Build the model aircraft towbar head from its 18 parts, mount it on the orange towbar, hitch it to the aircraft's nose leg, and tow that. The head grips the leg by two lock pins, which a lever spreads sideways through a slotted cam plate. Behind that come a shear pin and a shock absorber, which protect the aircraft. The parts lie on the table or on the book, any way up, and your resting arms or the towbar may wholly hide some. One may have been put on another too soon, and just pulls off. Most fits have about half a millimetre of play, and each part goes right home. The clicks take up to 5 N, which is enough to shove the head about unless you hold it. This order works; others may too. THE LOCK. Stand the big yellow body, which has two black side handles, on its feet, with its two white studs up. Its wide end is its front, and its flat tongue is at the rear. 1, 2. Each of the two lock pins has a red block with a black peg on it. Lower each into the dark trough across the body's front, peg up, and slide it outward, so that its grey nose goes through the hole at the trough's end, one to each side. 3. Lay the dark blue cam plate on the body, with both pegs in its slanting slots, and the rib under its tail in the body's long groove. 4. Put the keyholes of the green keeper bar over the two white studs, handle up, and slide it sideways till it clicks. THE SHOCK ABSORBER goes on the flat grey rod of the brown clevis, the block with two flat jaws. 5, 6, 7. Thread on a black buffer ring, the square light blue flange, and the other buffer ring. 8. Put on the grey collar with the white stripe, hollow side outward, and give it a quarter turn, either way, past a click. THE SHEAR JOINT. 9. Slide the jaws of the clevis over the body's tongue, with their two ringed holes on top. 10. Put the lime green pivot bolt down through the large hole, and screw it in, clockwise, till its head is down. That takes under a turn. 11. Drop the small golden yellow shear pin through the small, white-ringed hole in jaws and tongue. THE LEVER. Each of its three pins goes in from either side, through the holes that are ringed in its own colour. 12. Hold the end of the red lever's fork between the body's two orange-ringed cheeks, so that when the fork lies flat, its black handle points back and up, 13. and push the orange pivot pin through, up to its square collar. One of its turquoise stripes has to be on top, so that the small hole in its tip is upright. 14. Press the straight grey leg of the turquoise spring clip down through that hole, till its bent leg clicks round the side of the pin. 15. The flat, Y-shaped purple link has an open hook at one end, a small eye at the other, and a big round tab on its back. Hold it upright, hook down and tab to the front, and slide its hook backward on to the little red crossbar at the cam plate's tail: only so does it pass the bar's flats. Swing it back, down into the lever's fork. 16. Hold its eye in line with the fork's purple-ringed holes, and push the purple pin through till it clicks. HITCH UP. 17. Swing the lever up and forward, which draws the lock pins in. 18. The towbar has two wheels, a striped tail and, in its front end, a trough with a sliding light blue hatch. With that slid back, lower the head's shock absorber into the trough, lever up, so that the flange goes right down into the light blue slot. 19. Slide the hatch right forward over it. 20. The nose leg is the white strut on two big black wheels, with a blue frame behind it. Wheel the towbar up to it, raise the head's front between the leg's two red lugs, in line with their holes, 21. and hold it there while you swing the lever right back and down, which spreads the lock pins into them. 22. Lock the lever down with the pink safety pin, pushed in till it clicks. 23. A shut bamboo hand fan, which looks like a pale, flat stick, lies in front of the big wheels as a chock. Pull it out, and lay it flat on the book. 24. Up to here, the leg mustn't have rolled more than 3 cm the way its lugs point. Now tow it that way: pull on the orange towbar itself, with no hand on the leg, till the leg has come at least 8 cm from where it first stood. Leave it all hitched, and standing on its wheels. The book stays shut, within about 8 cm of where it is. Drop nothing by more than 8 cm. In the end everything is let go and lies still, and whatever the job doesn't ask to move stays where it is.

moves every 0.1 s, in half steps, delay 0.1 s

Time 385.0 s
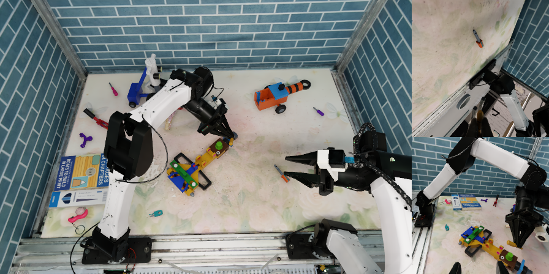C559 R542632312403510523521482596032 L517663354577550460561423520004

L506460513470488482496
L510470501480494485496
L511480493487498490496
L509484491491500491496
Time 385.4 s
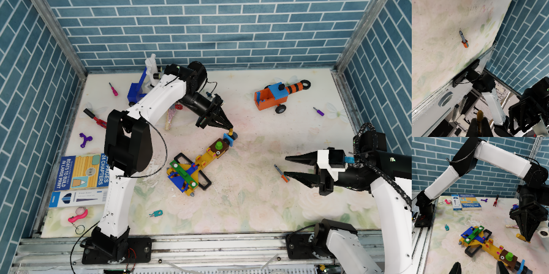C559 R542632312403510523521482596032 L517660356580545460557423529004

L509486493493502491496
L509488493493502491496
L507490493495502493496
L507494495497502495496
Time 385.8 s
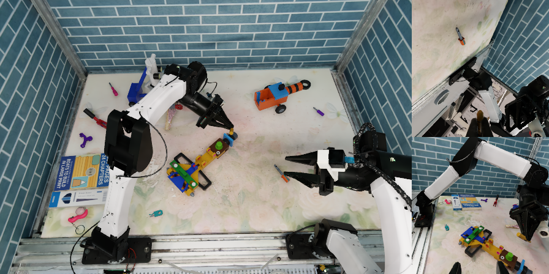C559 R542632312403510523521482596032 L517659355581541459555423531004

L505498497
hold
hold
hold
